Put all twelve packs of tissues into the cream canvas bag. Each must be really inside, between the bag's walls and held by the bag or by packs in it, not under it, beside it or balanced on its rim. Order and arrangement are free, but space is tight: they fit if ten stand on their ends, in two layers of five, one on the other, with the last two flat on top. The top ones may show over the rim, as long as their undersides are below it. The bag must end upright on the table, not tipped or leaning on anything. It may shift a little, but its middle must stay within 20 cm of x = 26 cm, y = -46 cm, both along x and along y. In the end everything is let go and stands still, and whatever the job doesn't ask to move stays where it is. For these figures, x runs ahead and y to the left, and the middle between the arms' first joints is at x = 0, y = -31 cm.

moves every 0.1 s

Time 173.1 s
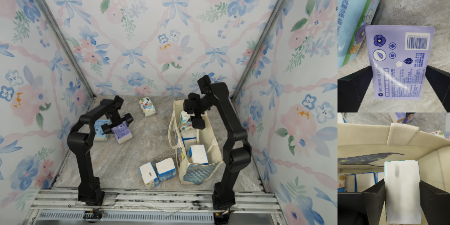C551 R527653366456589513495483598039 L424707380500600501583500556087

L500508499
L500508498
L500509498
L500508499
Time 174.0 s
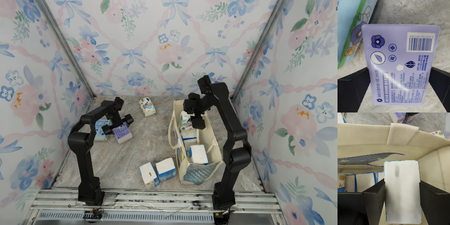C551 R527653366456589513495483598039 L424709380499600501583500556087

L500503499
L500504498
L500503498
L500503499
L500503499
L500503499
R500500500499500500521 L500503499499501500460
R500500500500500499521 L500503498499501500460
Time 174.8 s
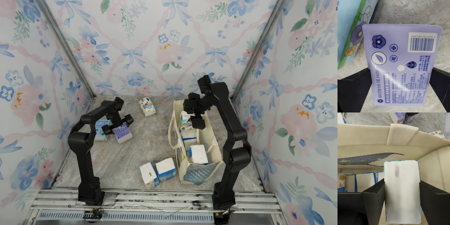C551 R527653366456589513495483598049 L424709380499600500583501556080

R499500500500499500520 L500503499499501500460
L500503499499500500460
L500503499499500500460
L500502499
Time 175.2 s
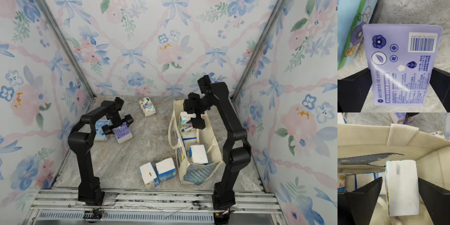C551 R526653366455589512494484598060 L424709380499600500583501556080

L500502499
R500493499506496498500 L500494499
R499486498513491497500 L500485498
R498482497517489496500 L502475498
R498482496517489496500 L504469498
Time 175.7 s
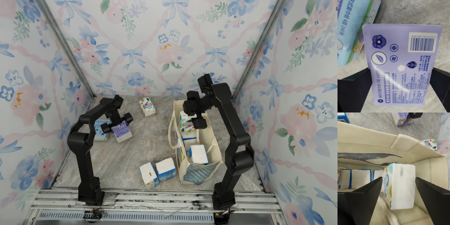C551 R526647365457588522482468593060 L424703379499600499583501556080

R498483495515489496525 L508471498501500498490
R498485495514490496525 L511475497501501497490
R498485493515489496514 L514477496501501496490
R499485492516489496500 L515478496501501496490
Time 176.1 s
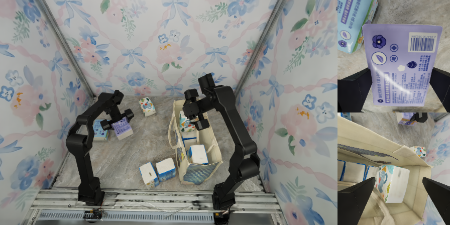C551 R525641363457584533467451581086 L429693378503600500584498555080

R498486489516489495500 L514480496501500496490
R498487488516489495500 L514483496501501496490
R498487487515489495500 L515484496501501497490
R498487487515489495500 L515484496501501497490
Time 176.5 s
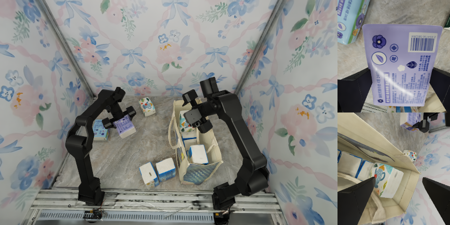C551 R524636359457579543454439565086 L434687377507600501584493554080

R498488485516489494500 L514485496502500496490
R498488484517489494500 L514485495502501496490
R499488483517489494500 L515485495501501496490
R499488483517489494500 L515485496501501496490
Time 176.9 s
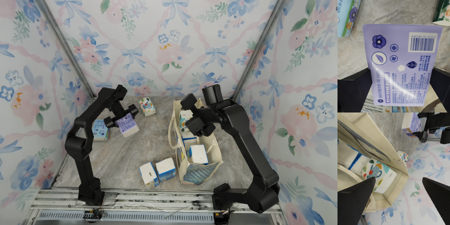C551 R523631352455571555438431538086 L440681375513599503584488553080

R499490484515491494500 L514487496501500496490
R499492487513492495500 L511489496501500497490
R499493488511493496500 L510491497501500498490
R499494489510494496500 L510491497501501498490
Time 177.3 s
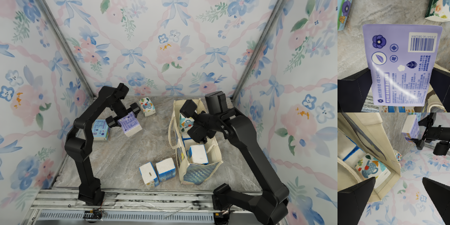C551 R523627346452563561431430518086 L445676374517599504583484553080

R498494489510494496500 L509491497501501497490
R499495492508495497500 L507494498
R499496492507495497500 L506494498501500498490
R500496492507496497500 L507493498
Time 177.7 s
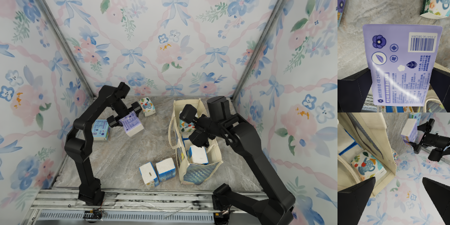C551 R522626343451559564427432507086 L447674373519598505583481552080

R500495492508496498500 L507494498501500498490
R500496494506497498500 L505495499
R500497495505497498500 L505496498
R499497495505497498500 L505495499501501499490
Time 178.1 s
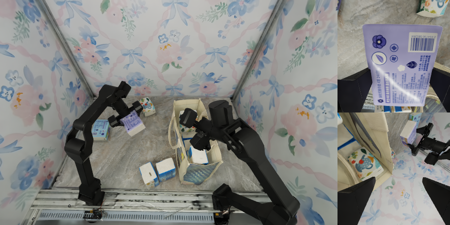C551 R522624340449555566425434497086 L450672372521598506583479552080

R499497494505497498500 L505496498
R499497494504497498500 L504497499501500499490
R500498495504497498500 L504496499
R500499497503498499500 L503497499500500499490
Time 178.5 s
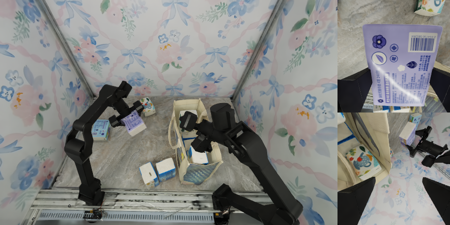C551 R522623338448552568423436489086 L452671372522597507583478552080

R500498497503499499500 L503497500
R500497496504498499500 L503497499501501499490
R500499496504498499500 L504497499
R500498496504498499500 L504497499500500498490
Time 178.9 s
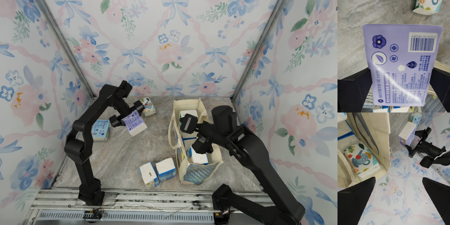C551 R522622337447549569423438485086 L453670371524597507583476551080

R500498495504498498500 L504496499
R500498496504498498500 L504497499
R500498496504498498500 L503497499501501499490
R500498496504498499500 L504497499
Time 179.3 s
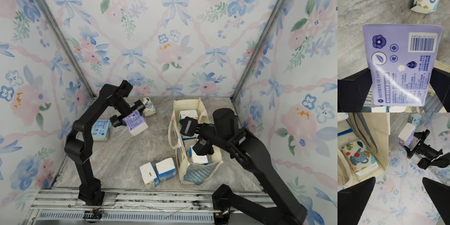C551 R522621335446547570422441479086 L454668371525596507582475551080

R500498496504498499500 L503498499
R500499497 L503497500
hold
hold
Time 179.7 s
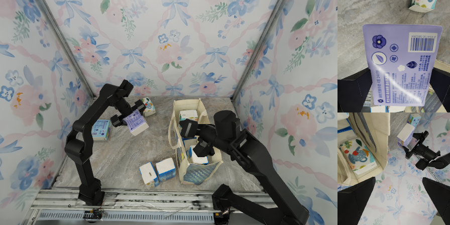C551 R521621334445545570422442476086 L455668371526596507582474550080

hold
hold
L517486494502501495490
L535472489504502490490
L546463485505502487490
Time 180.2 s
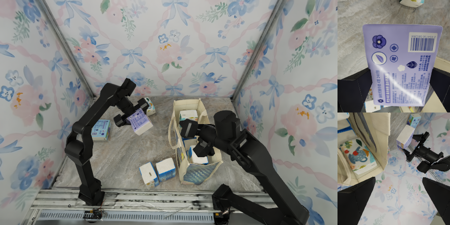C551 R522621334445545570422442476086 L464661368534594510581466548080

L547463484506502486490
L547463484506502486490
L548462485506503486490
L547461485506503486490
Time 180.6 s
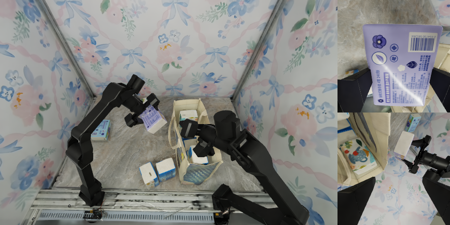C551 R522621334445545570422442476086 L483647362551585516574448543080

L547462485507503485490
L546463487507502484490
L546462487507502484490
L542467489506502486490
